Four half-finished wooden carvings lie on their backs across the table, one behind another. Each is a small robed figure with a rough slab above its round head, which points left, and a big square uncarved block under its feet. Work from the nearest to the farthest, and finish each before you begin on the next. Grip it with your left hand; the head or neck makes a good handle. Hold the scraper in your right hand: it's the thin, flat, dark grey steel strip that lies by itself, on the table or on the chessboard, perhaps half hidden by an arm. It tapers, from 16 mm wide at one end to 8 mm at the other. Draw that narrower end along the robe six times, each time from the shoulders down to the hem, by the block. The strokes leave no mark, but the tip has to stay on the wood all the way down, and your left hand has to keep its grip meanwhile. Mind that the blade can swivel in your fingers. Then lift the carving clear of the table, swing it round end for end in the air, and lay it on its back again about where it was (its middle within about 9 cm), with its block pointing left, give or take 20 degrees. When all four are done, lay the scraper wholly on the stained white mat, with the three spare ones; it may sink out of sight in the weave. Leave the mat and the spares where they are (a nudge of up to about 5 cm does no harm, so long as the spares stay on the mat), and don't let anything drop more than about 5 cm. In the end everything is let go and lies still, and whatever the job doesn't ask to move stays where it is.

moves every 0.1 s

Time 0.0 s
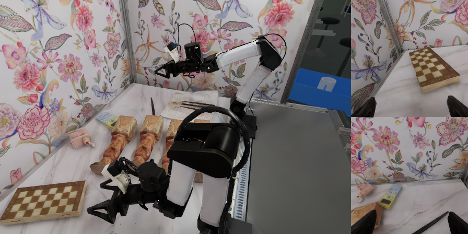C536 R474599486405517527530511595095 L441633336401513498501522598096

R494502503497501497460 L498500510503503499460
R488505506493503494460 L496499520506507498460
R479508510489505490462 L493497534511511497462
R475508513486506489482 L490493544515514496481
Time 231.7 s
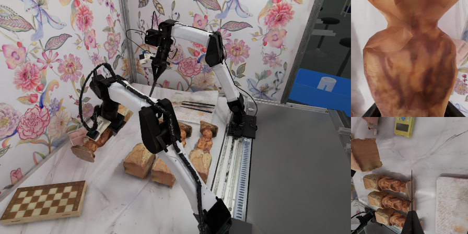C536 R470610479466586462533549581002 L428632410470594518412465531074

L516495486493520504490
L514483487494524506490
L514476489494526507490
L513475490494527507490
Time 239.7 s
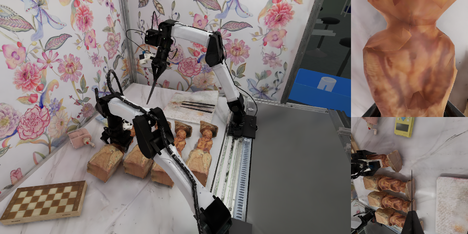C536 R470610479466586461533549581002 L433654411489599500594511468074

L502502499
L501502499
L501502499
L501502499
L501502499
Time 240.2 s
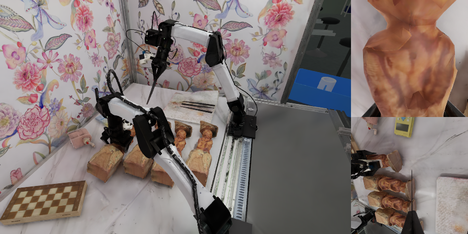C536 R470610479466586461533549581002 L433654411489599501594511468074

L501502499500500499523
L501502499500500499523
L501502499500500499520
hold
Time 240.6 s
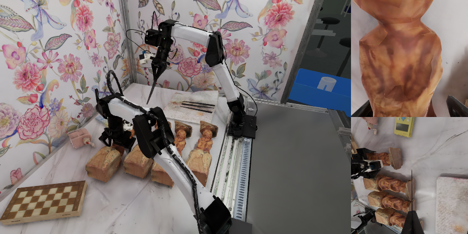C536 R470610479466586461533549581002 L434655410490599499595510469095

L499499502
L499499502
L499499502
L499499502
L500486501502501501500
L502472501503501502500
R507504501501501503500 L503458500504501504500
R515508502502502505500 L505444498506501505500
R520507503504503508500 L505434497507501506500
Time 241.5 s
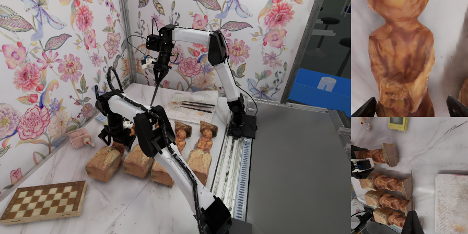C536 R474617478470587460536549579002 L435648410488599501594512469095

R523497507508505516500 L507434492507501507500
R523494510510505522500 L509443485506501505500
R523497511511506522500 L510454481504501504500
R521501514512506522500 L509463474504501503500
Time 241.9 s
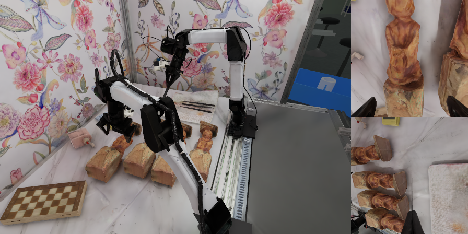C536 R486620479458584467535549580002 L439631405484599505594517469095

R520505514512506523500 L508471468503500503500
R522507514512506522500 L508475464503500503500
R523506514512505523500 L506477465504501504500
R521503514513504524500 L506481465505502504500
